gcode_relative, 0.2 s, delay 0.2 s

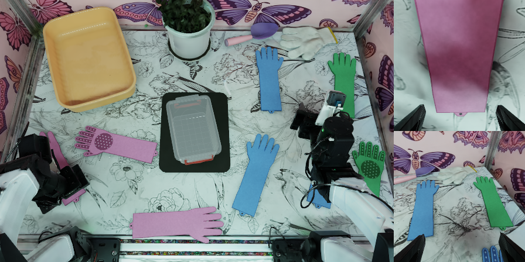R 365 -334 134, 90 -21 -38, -22 -98 4, 91. L 157 357 24, 1 0 -100, 60 -80 1, 88. Camera 5 5 864, 38 0 -93, 0 -100 1

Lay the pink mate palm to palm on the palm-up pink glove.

T2 G91 G1 X0.0 Y0.0 Z0.4 A0.0 B0.0 C0.0 S86.5
